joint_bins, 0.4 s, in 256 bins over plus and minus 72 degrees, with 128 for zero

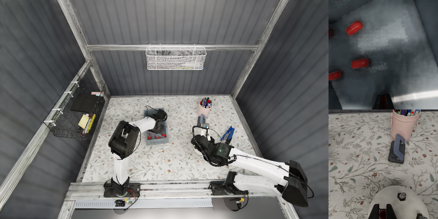R joints 54 61 40 -32 46 43, 246 -161 161, 82 -7 -57, -7 -100 1, 9. L joints -30 114 75 -34 -14 -13, 385 125 18, 35 7 -93, -25 -96 -16, 8. Camera -139 62 887, 64 0 -77, -2 -100 -1

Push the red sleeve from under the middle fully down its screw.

127 128 122 134 127 127 0 128 128 128 128 128 128 9
